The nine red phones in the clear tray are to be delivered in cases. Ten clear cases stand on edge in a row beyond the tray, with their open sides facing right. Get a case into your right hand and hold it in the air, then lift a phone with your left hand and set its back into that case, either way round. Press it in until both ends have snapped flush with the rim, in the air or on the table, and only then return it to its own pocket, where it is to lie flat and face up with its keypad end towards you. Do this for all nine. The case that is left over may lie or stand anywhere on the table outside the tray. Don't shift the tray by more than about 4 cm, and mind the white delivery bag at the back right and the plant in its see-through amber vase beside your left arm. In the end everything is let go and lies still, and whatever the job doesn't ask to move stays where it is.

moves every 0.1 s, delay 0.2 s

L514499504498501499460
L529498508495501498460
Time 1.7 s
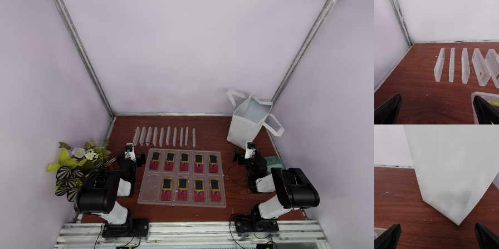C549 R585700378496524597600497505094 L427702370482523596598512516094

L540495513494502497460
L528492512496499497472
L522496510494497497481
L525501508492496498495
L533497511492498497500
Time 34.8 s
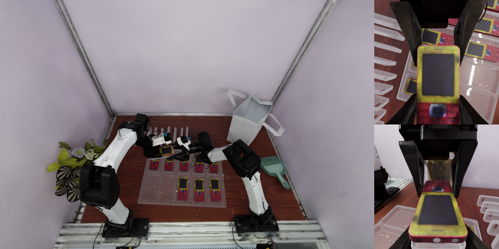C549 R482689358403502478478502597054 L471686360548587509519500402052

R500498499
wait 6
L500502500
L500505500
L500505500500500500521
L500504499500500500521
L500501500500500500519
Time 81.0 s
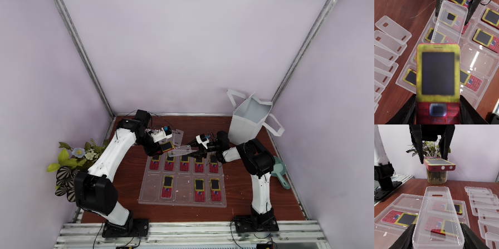C549 R505689362402502482482501598054 L471677359543589515539496408052

R468504496 L502493500504513495490
R474503500 L505497497504510494490
R475503501 L506500497504508494490
R477504500497501499490 L506502498503506494490
R480506500497501499490 L506501500503504494490
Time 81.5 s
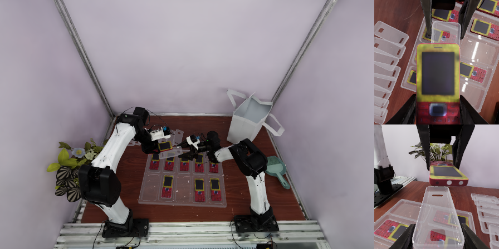C549 R493688359403501477477499597054 L469678361544590509526497403052

R483507501497501499490 L506498502504503494490
R484508502497501498490 L506498502504503494490
R485508501497501498490 L506498502504503494490
R485507501497500498490 L506498502504503494490
R485507500497500498490 L506498502504503494490
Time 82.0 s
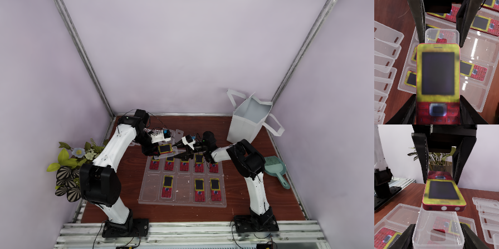C549 R488687358403501477477499597054 L469681360544590506522496403052

R487507501 L506496502504503494490
R489509501 L506494502504502494490
R492509502 L506493502503502494490
R493509502 L506493501503502494490
R493509502 L506493501503502494490
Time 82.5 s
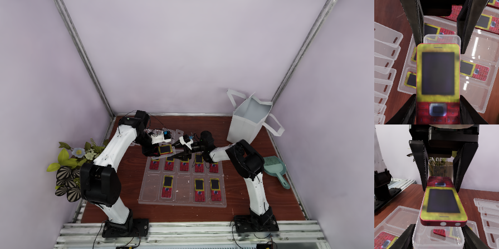C549 R485686357403501477477500597054 L469683360544590506521497402052

R493509502 L506493501503501494490
R494508501 L505493501503501494490
R497505500 L504493501502501496490
L502493500502500497490
L501494500
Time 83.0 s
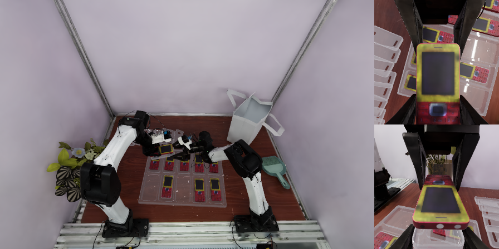C549 R484688358403502477477502597054 L470683360547588507520497402052

L500495500
L500496500
L500497500
hold
hold
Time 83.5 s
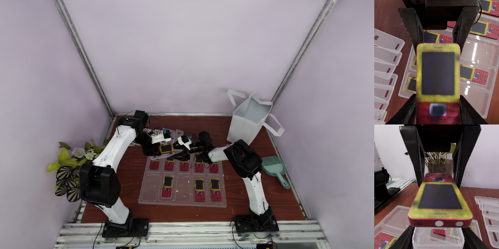C549 R483688358403502477478502597054 L470681360549587508520498402052

hold
L500504500
L500507500
L500510499
L499512499
L500511499
L500511500
L500508500
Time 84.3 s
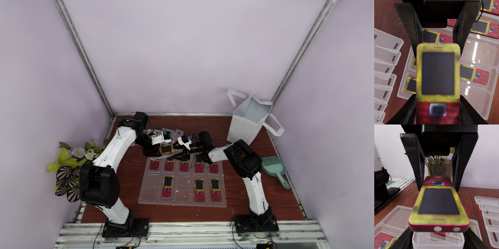C549 R483688358403502477478502597054 L470684360549587508520498402052

L500505501
L500503501
L500502500
L500503499
L499503499
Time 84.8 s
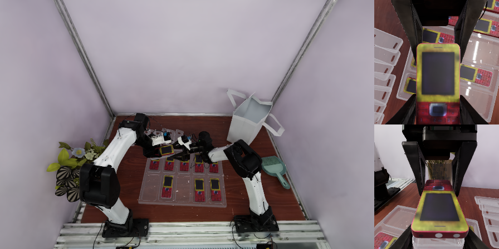C549 R483688358403502477478502597054 L470685360549587508520498402052

L499502499
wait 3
L500502500
L500504499
L500504500500500501521
L500503500500500501521
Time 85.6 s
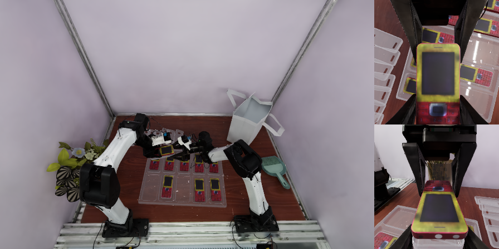C549 R483688358403502477478502597054 L470686360549587508520498402052

L500500501501500501519
hold
hold
hold
L499509500
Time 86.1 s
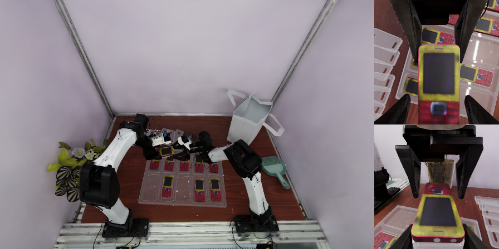C549 R483688358403502477478502597054 L470686360549587508520498402072

L499516500
L499516500
L500511502
L500504504501500500460
L500502503501500500460
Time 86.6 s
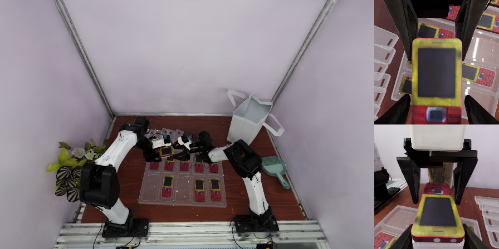C549 R483688358403502477478502597054 L470691359548587508520497402072

L500501502500500500460
L500501502500500500460
L501501501500500500460
R500500500501500500527 L501501501
R500500500501500500527 L500501501
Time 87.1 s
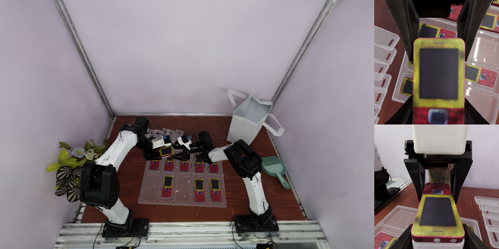C549 R483688358403502477478502597054 L470691360548587508520498402054

R500500500500500500523 L500501502
hold
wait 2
R500500500521500505500
R500500501544500510500
R500500500562500514500
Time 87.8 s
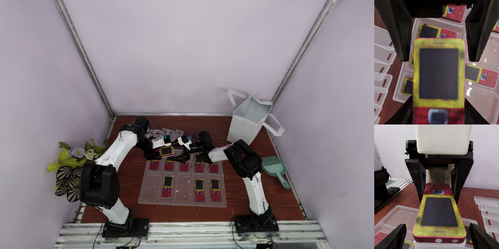C549 R483688358403502478477499597080 L470691360548587509520499402053

R500500500571500516500
R500500500576500517500
R500501500578500517500
R500501500579500517500
R500501500579500517500
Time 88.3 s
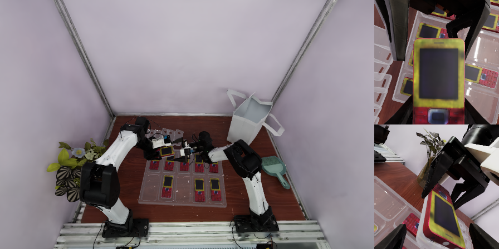C549 R483690358402501478483431571080 L470691360548587508520498402053

R491501498556500512471
R483501497533500507471
R480501496515500503484
R480503496506501500500
R484506498
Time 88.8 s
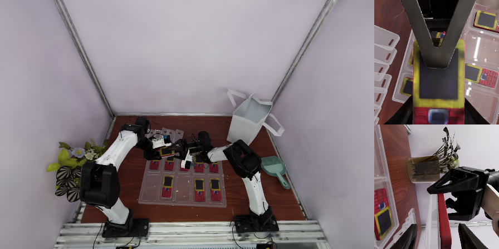C549 R480690359403499477500400505051 L470691360548587508520498402053

R486507500498502497500
R487507501497502497500
R488508501496502497500
R490507500496501497500
R493507501497501497490
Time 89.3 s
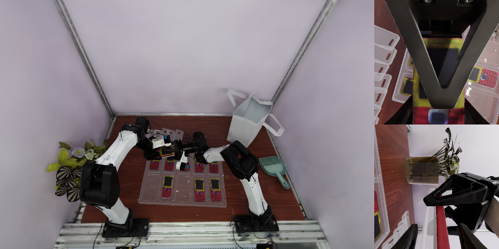C549 R475690357403499477501400501051 L470691360548587508520498402053

R496506501497501498490
R497506501497501498494
R498506501497501498500
R498506501497501498500
R498505500497501498500
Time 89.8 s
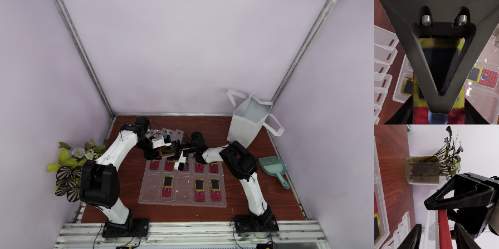C549 R473690357403500477500400501041 L470691360548587509520498402053

R498503500498500499483
R499502500498500499483
R500501500499500499491
hold
hold
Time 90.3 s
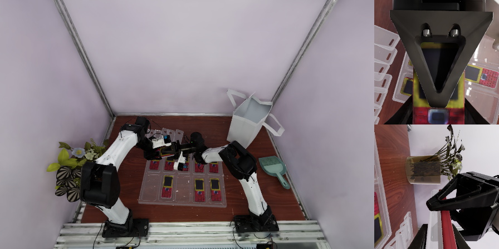C549 R473691358403500478499400503024 L470691360548587508520498402053

hold
L500499499500501500514
L500499499500501500513
L500499499500500500512
hold
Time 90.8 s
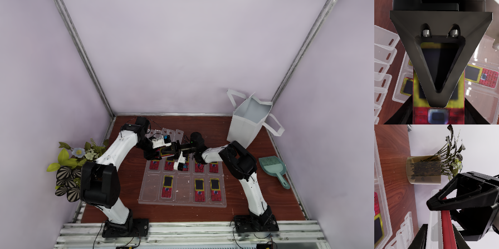C549 R473692358403501478498400504024 L470691360548587508520498402060

R500497500 L500501498
R500496499
R500496500502500502476 L500498499
R500496500502500502476 L500495499
R500497500502500502489 L500495499
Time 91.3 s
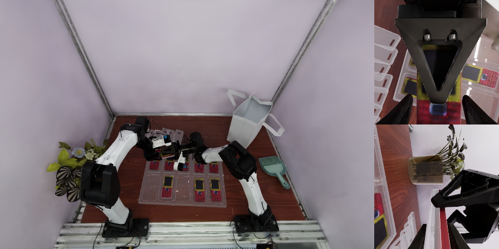C549 R473693357403502478497400505018 L470691361548587509520499402065

R500498500501500501489 L500495500
R500499500501500501489 L500497500
R500500499
R501500500 L500498500
L500498501
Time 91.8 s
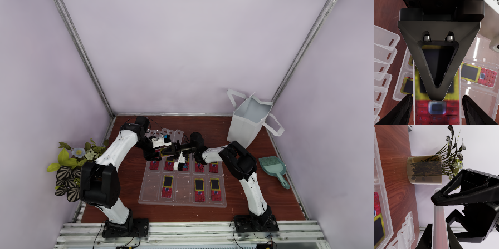C549 R473692358403501478498400503012 L470690360548587508520498402065

L500498501
L500498501
hold
hold
hold
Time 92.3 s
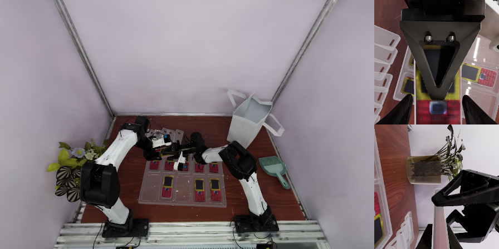C549 R473692357402501478499400503012 L470690360548587508520498402065

L500499500501500499460
L500499500501500499460
L501499500501501500460
L501499499501501500460
L501499500501500500460
R500500500499500500539
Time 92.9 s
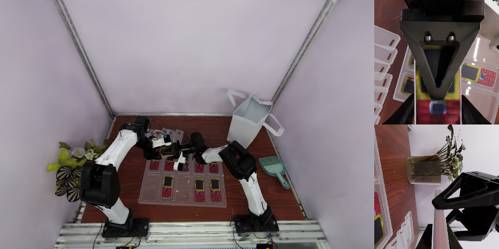C549 R473692357402501478499400503012 L470690360548587508520498402056

R500500500499500500539
R500500500499500500528
hold
hold
hold
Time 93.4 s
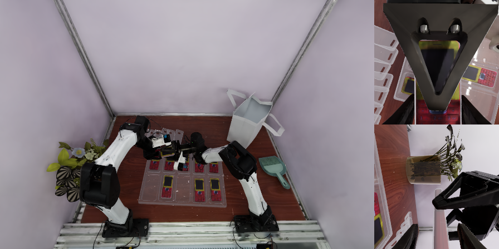C549 R473691357402500478499400503050 L470689360548587509520499402056

hold
R514502503501500500516 L499502499
R529502507502500500516 L499502499
R529500507502499501508
R536492511504500502529
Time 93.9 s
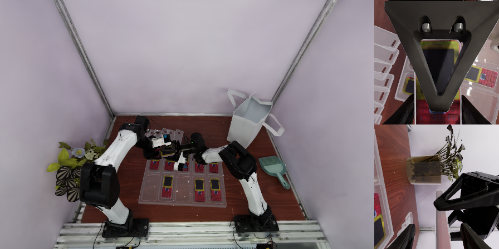C549 R474693357403501478498400505061 L470690360548587509520499402056

R538484510506500503529
R543483507505499503515
R531479504507499504500
R531474504508500504500 L505503494499495499490
R533474504507502503500 L510505489499490498490
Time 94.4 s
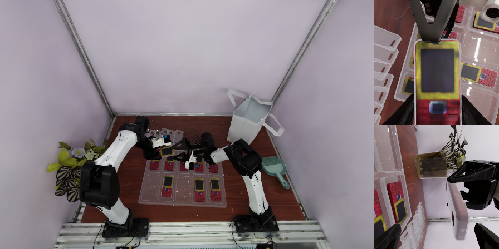C549 R489697362402502481496400508094 L470690360548587509520499402056

R540474505506504502500 L514507485499485498490
R540466511506505502500 L517505488500483498490
R537459513506505502500 L516505492501481498490
R531455512506505502500 L514506495501479498490
R528455509504504501500 L513507496501478499490
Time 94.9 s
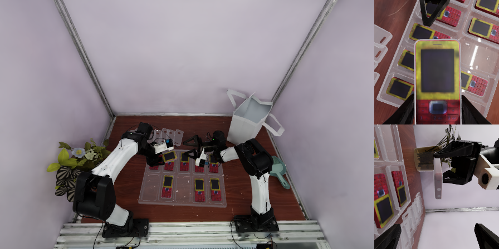C549 R503692366401502487498400506094 L474692353549586512531496405056

R528457508502504500500 L513506497501478499490
R527458508500503500500 L514506498501478499490
R519468505 L508504503502483499490
R519466503500502500500 L508504503502482499490
R521461502500503500500 L509504502503481499490
